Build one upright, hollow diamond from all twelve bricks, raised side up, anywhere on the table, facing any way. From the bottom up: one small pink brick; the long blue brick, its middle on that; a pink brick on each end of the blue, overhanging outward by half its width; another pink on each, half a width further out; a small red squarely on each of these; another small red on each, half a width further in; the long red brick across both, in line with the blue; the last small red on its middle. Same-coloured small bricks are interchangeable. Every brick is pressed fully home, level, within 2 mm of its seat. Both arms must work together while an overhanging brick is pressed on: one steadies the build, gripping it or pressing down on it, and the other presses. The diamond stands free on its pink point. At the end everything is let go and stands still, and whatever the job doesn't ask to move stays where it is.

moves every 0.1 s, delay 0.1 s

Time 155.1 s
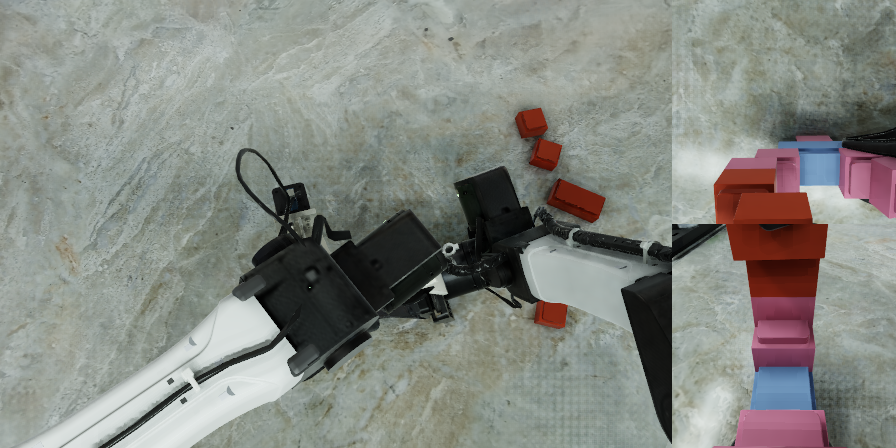C573 R504676279407525473472498596031 L492655280493597524598502520031

hold
hold
hold
hold
L500502500
L500504500
L500503500
L500502500
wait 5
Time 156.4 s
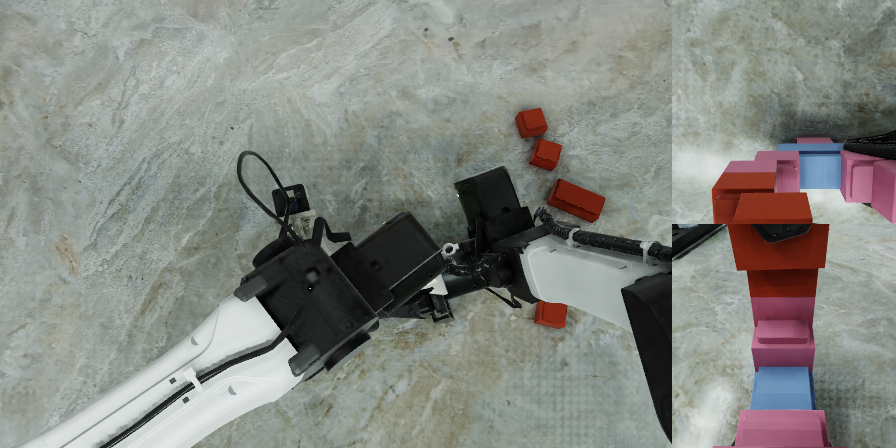C573 R504676279407525473472498596031 L492656281493597524598502520031

hold
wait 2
L501502499
L502505498499500500490
L502507497498500500490
L504508497
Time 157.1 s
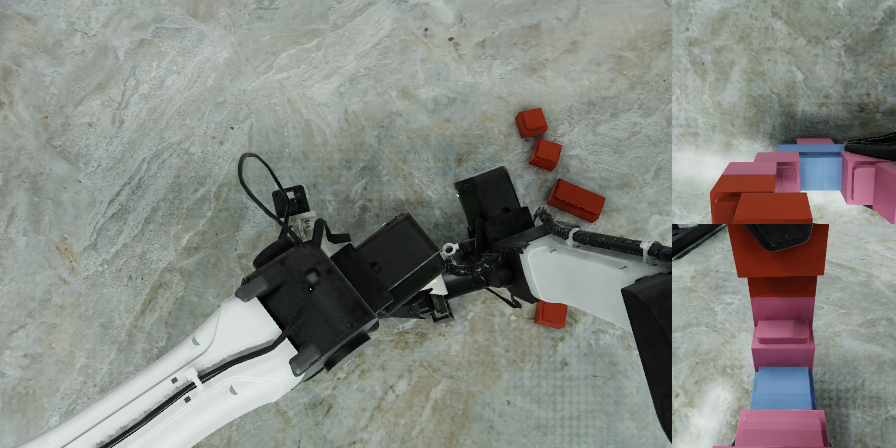C573 R504676279407525473472498596031 L492657281493597524598502520031

L504508497498501499490
L505510497
L505511497
L505510497
L505510497
L505510498
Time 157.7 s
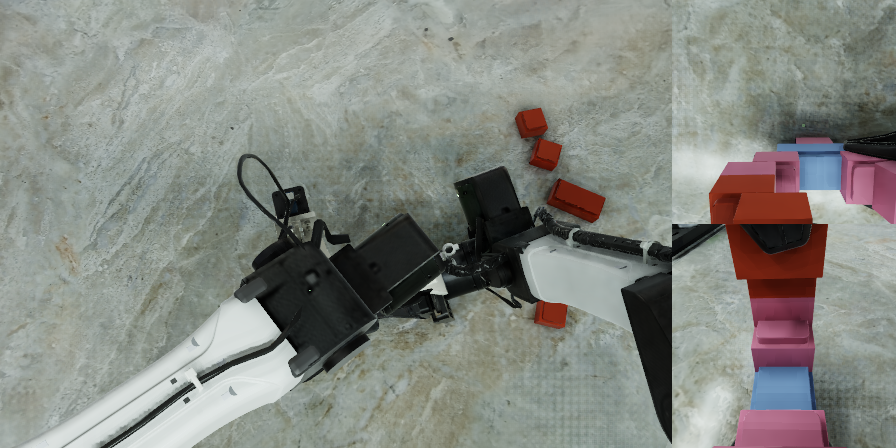C573 R504676279407525473472498596031 L492657280494597524598502520031

L505510498
L505510498
L504510498
L505510498
L505510498
L502504499
L500499500500500500490
R500500500500500500540 L500499500500500500526
R500500501500500500540 L500499500500500500526
R500500500500500500540 L500499500500500500523
R500500500500500500512 L500499500
R500500501501500500507
hold
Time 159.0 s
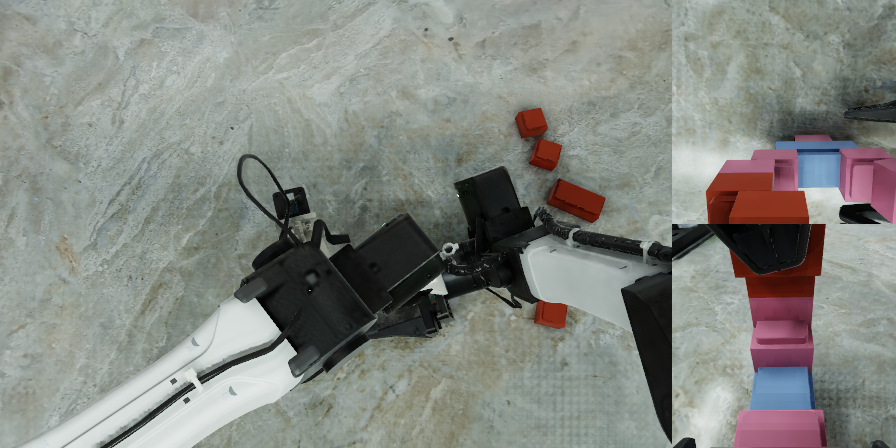C573 R504676279407525473472498596078 L492657280494597523598501520055

hold
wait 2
R504499498500499500500 L498494499500500501500
R508498496499499500500 L496489498499500502500
R514493496499498500500 L497477500500502501500
R520488498498498500500 L500466502502503500500
